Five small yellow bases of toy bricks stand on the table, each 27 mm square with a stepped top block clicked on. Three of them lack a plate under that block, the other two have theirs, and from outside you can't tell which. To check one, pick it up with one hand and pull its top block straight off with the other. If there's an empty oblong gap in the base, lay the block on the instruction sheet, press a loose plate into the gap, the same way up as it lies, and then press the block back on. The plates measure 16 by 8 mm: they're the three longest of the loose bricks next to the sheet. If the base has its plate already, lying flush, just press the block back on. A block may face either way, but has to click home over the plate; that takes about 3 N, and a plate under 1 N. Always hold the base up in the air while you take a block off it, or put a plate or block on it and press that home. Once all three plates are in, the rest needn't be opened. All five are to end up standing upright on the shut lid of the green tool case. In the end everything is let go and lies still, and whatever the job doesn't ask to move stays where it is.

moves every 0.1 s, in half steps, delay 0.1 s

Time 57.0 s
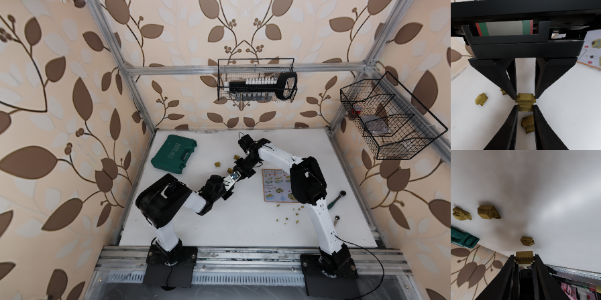C551 R504710370450586487563526427032 L501710366553551568563531429024

R533442497524512488490 L524458505513508490490
R521452502520508492490 L512466510510504493490
R508472503513504496490 L501484510507500499490
R499494501506502497490 L491508508
R494506497 L487518504494496505490
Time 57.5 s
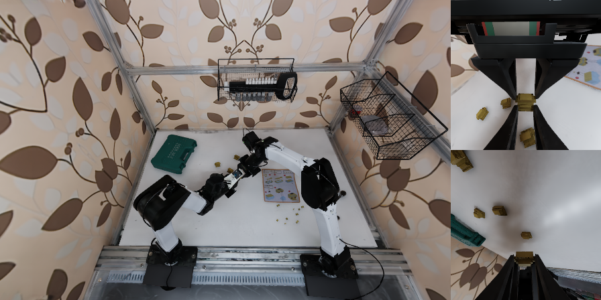C551 R509702370454589499561531427032 L506702367560541569561532428024

R494506497 L487518504494496505490
R494506497 L489518503494496505490
R496508496 L490518501494496505490
R497508494 L492518500494496505490
R497508494 L492518500496496504490
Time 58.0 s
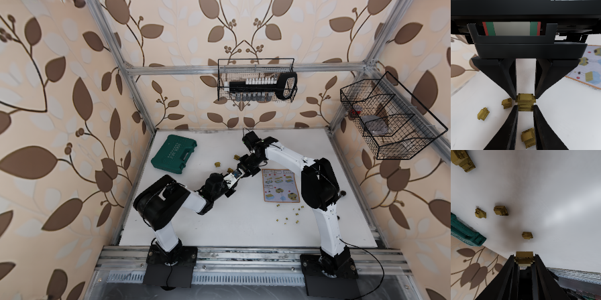C551 R509701370453588499561531427032 L505702367560541569561532428024

R499500493 L492518500496496504490
R502492490 L492518500496496504490
R502492490500500497530 L492518500496496504490
R500492492500500497530 L492516500496496504490
R499492493500500497526 L492518500496496504490
R502490496 L482548487487496512490
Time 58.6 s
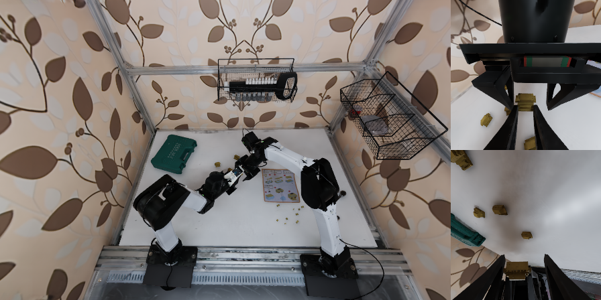C551 R508702369454589499561531427060 L508696370562533571563533430024

R506490500 L476566481481496518490
R506490500 L476566481481496518490
R521466505 L470560474483498516490
R535444508 L465548469485498514490
R552434514507500499500 L449526496490494507490
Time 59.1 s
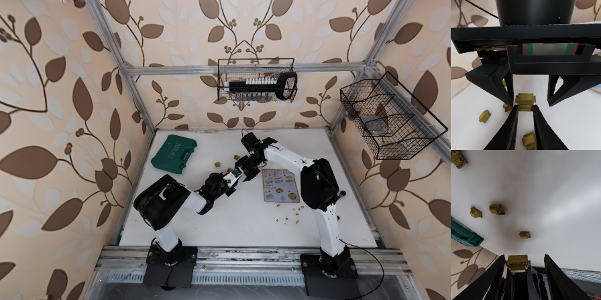C551 R509702368455589497562528426060 L505702367560540569562532428024

R563430520517500498500 L437502527494488500490
R572432518521500496500 L426482550499486493490
R549444508518498496500 L428480552499488490490
R528462504513496499500 L436482546497492491490
R513478502507496499500 L441482545497492491490
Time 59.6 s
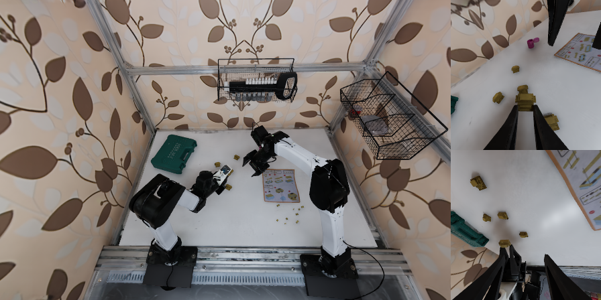C551 R519693371458590504560531426060 L489705375551543574571528435024

R507486499506496500500 L444480548499494490490
R506486500506496500500 L443476554499494490490
R506486500506496500500 L442476555499494490490
R504484502506496500500 L442484555497492491490
R504482502 L442492552495492491490
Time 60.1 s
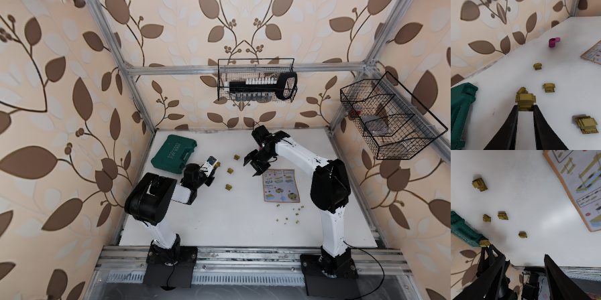C551 R520694371458591503561531427060 L476702384545541579578524443024

R503486500 L441498551493492490490
R501490501 L439496552493492490490
R499496501 L439494552493492490490
L441494554493494490490
L439496552493492490490
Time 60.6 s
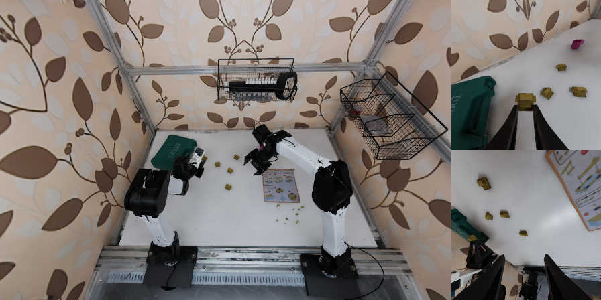C551 R520692371458591504562532429060 L460700397538540583586519452024

L436500552493492490490
L438502551493492490490
L436502552493492490490
L436502552493490490490
L436502552493490490490
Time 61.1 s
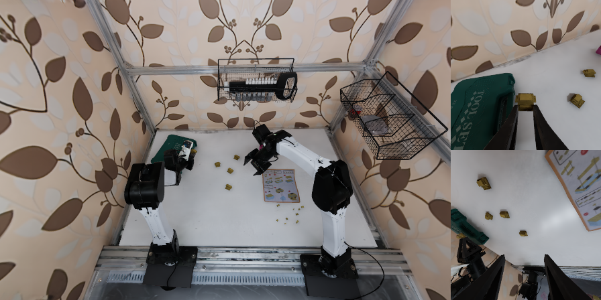C551 R520692371458591504562532429060 L445701408532540586591513460024

L436502552493490490490
L435504553493490490490
L432504553492490488490
L432504553492490488490
L431506552492490488490
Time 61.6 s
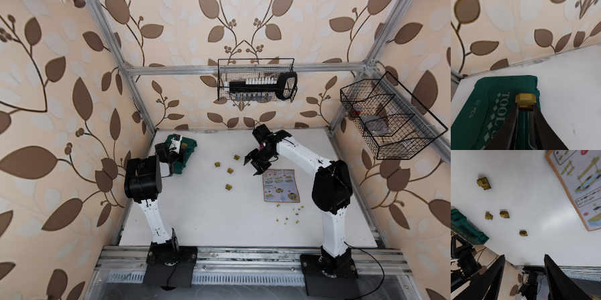C551 R520692371458591504562532429060 L431701419524540588595508470024

L432506550492490488490
L434508549492488488490
L432508550492488488490
L432508550492488488490
L452522534492492491490
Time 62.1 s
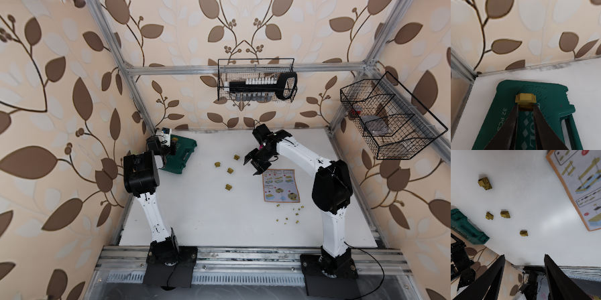C551 R520691371458591505562533429060 L417701430518541590598502480024

L476536515492496494490
L494544500493500496490
L499540499494502497490
L497526500
L499514501
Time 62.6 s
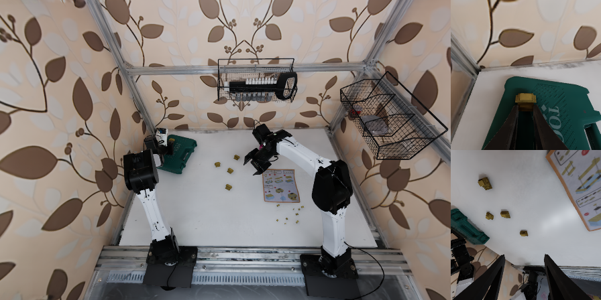C551 R520691371458591505562533429060 L413707432516543589598499482024

L501508501
L501506501
L500506500500502500522
L500508500500502500522
L500508500499502499519
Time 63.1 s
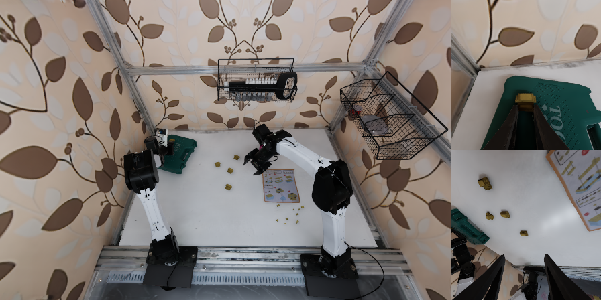C551 R520691371458591505562533429060 L413707432516543589598499482035

L501506499
L503504500
hold
L499486487
L495472472
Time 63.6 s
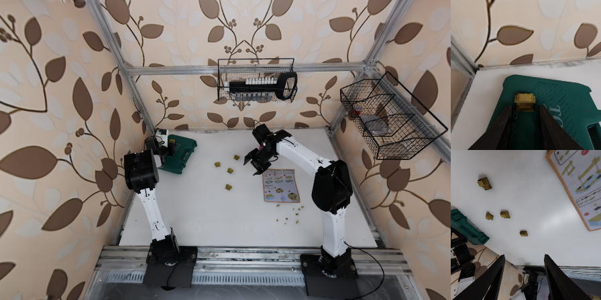C551 R520692371458591505562532429060 L413708432517543589598499481045

L506460448500502500500
L516448427
L523440428501504501500
L541444439506506503500
L555454445506510503500
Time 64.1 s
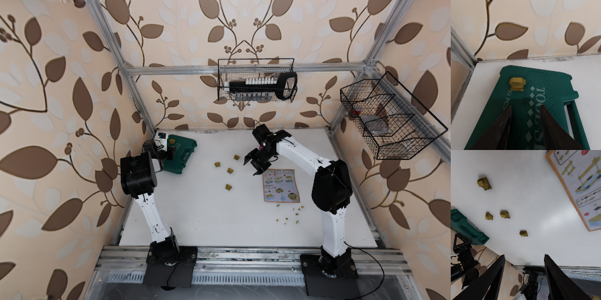C551 R520692371458591504562532429060 L416704420519545587598496481045

L567468442504510504500
L559468461507510504500
L559462463510508505500
L556458463511506506500
L565462452511506506500
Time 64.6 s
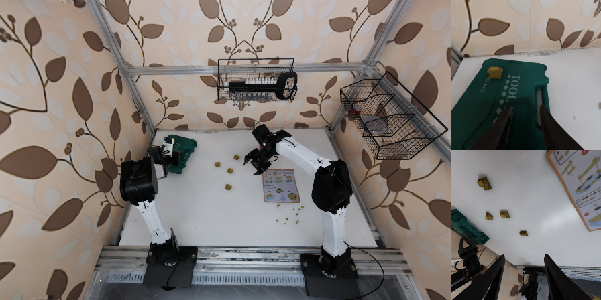C551 R520692371458591504562532429060 L429705410525547585596495474045

L552462465511504506500
L548464466511502506500
L548466463510502505500
L559468452508502503500
L548466463508502503500
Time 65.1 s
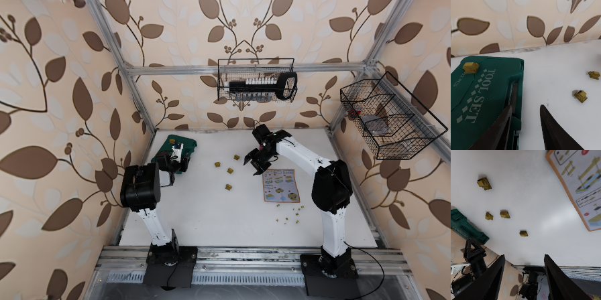C551 R520692371458591505562532429060 L442704400531547583594496467045

L545470466510500502500
L546476464510500502500
L559484452508500503500
L548480463508500503500
L543478467510498502500
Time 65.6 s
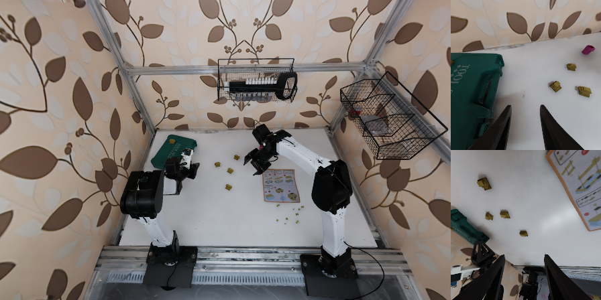C551 R520692371458591504562532429060 L455705390536548580592497461045

L542482469510498502500
L552492456510500502500
L542490466510498502500
L539488469511498500500
L542484471511496500500
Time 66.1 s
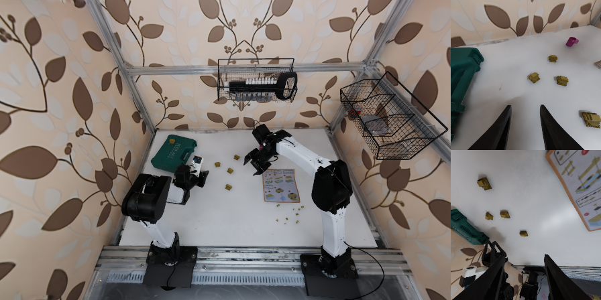C551 R520692371458591504562532429060 L466708382539548579590498457045

L553490460511498500500
L542488469510498499500
L538490470510496499500
L539492471510494499500
L549500462507496499500
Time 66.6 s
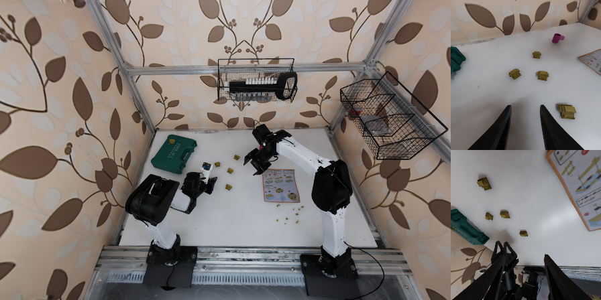C551 R520692371458591505562532429060 L478710373543547577588499452045

L539504469506496500500
L526504475506494500500
L519500482507492499500
L520500481506492497500
L517498484504492499500
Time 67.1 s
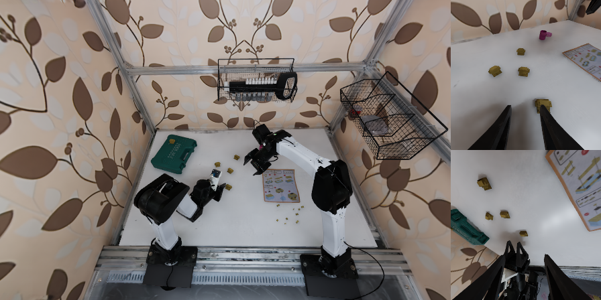C551 R520692371458591504562532429060 L488713365547547575585500448045

L510494490504492499500
L504494493504492499500
L503498494504492499500
L503500492503494500500
L503500492503494500500
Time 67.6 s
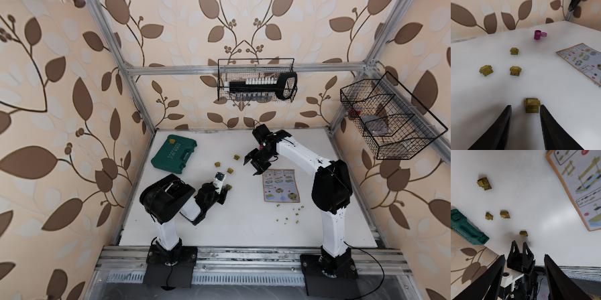C551 R520692371458591504562532429060 L492714363547546575585499447045

L503496492504494499500
L500498494503494500500
L494496497503494500500
L490494501503492500500
L490494501503492500500
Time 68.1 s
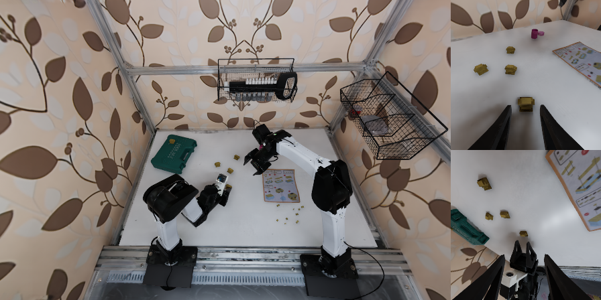C551 R520692371458591505562532429060 L493714362548546575585499447045

L490494501503494500500
L490494501503494500500
L493494501
L497492503
L499492501
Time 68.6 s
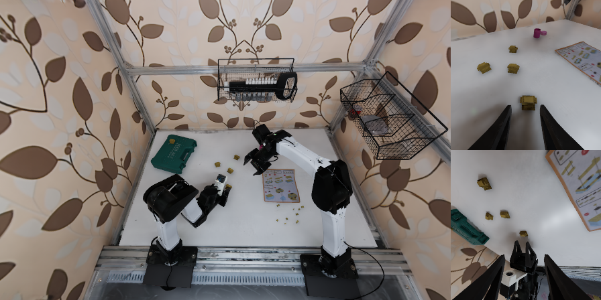C551 R520692371458591505562532429060 L492714362545546576586500449045

L500492503
L501494501
L501494501
L501496501
L501496501
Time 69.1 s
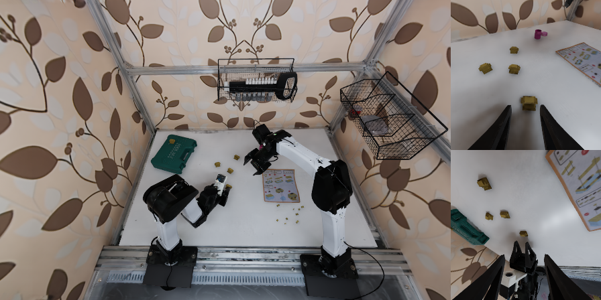C551 R520692371458591505562532429060 L492714362545545577586500450045

hold
hold
hold
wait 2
L506512503500502500500
L510522505
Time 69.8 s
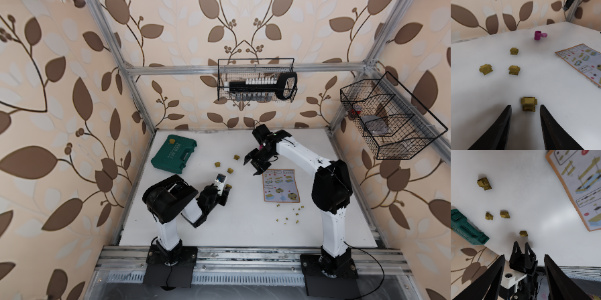C551 R520692371458591505562532429060 L492713362545545577586500450045

L513530505500504500500
L514530506
L517514509503506500500
L515508507504504499500
L513512505
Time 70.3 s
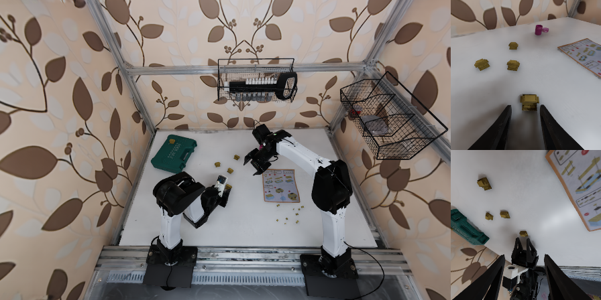C551 R520692371458591505562532429060 L493718363545545577586500450045

L510522502
L508524500
L510514502
L510506502
L510502502
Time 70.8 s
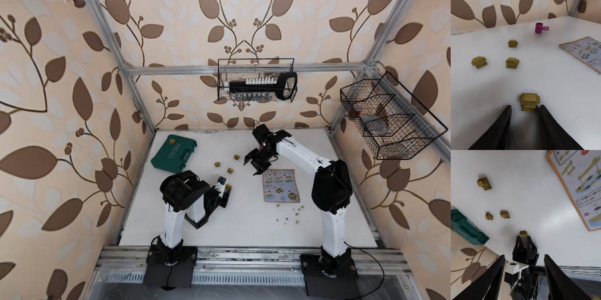C551 R520692371458591505562532429060 L493720363545545577586500450045

L510504502
L508508500
L508508500
L507508499
L503508497
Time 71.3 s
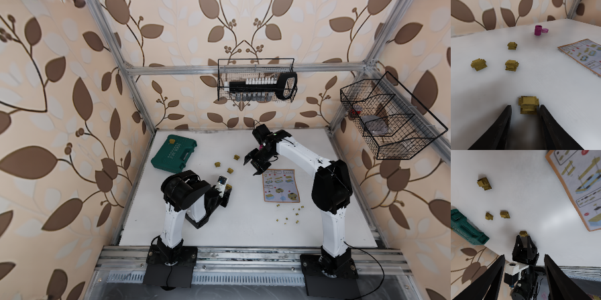C551 R520692371458591505562532429060 L494720363545544577586500449045

L501504499
hold
hold
hold
L500500500500500500460
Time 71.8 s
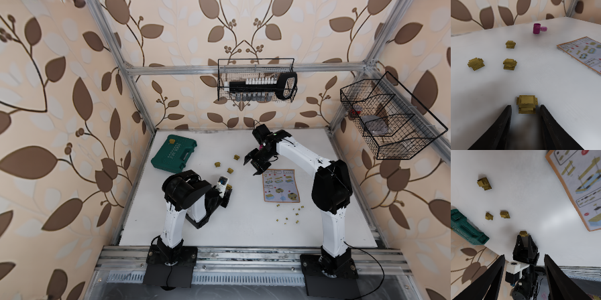C551 R520692371458591505562532429060 L494721363546545577585501448045

L500500500500500500460
L499500501500500500476
L499500501500500500476
L499500501500500500476
hold
L506478503503504503490
L511456506507508507490
L522442509514518515490
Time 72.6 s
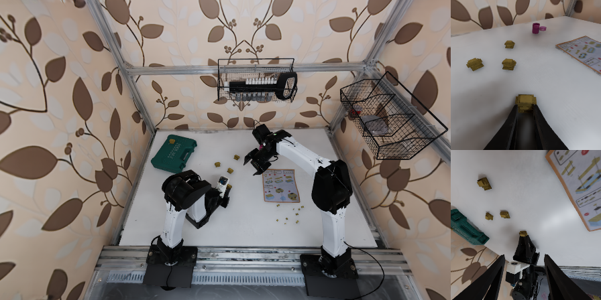C551 R520692371458591505562532429060 L495719363547545576584502447024

L531438512518526522490
R476506501 L534454509518532530490
R453514500 L534466507516534534490
R456514500 L520484501511524529490
R455526490 L518482502511522526490
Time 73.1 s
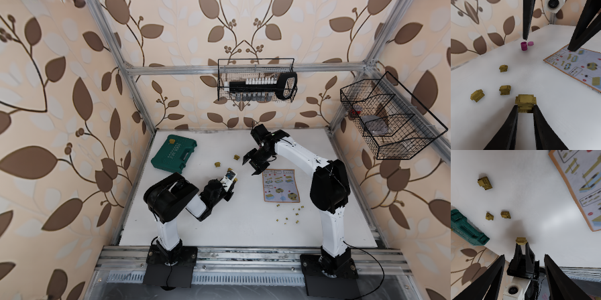C551 R516693371458591504563532429060 L502707367555540573573520434024

R463528491 L517482500511522526490
R466530491 L520472503512522522490
R472538491 L514472503511516514490
R480544491 L506484500505510509490
R486542494 L499496499500504506490
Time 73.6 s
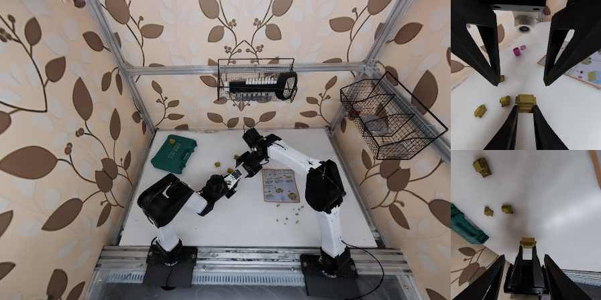C551 R510696370457590505562534429060 L505705367559542569562532428024

R489536494 L497494500
R490528493 L499488501
R492528491 L500486503
R492530491 L500484503
R492534491 L501488504
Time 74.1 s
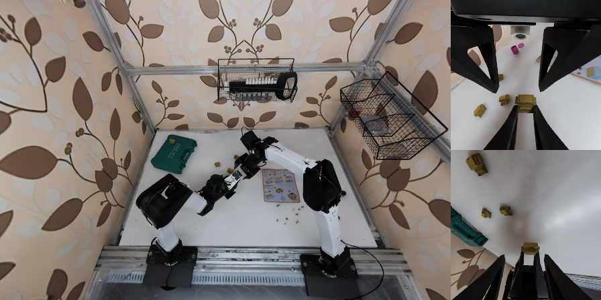C551 R508699371457590506562534429060 L505705367559543569561532428024

R493532490 L500496503
R495528489
R497522489
R497518489
R497518489
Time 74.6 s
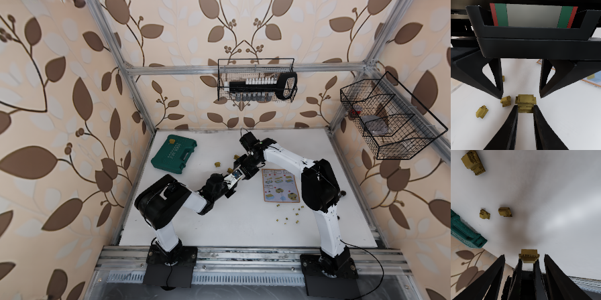C551 R508701371457590506562534429060 L505704367559543569561532428024

R499518487
R500516489
R499512493
R500504497
hold
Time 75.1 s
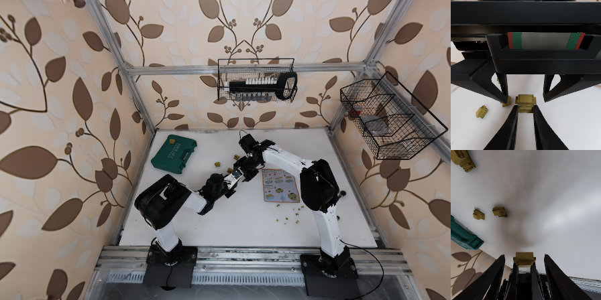C551 R507704369458591504562532428060 L505704367559543569561532428024

hold
hold
R500498500500500500460
R500498500501500501460
R500498500500500500460
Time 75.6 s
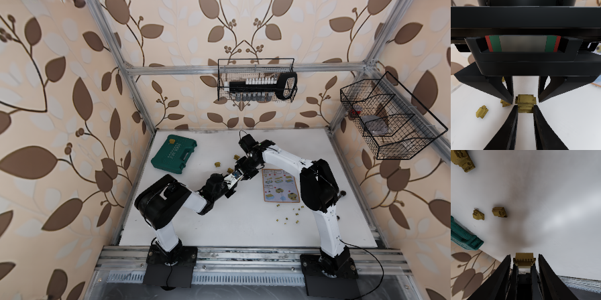C551 R507704369458591504562532428032 L505704367559543569561532428024

R500498500500500500470
R501496501500500500470
R501496501501500501470
R503486500499500499490
R504478496496500496490
R507468496490500493490
R511464495486500488490
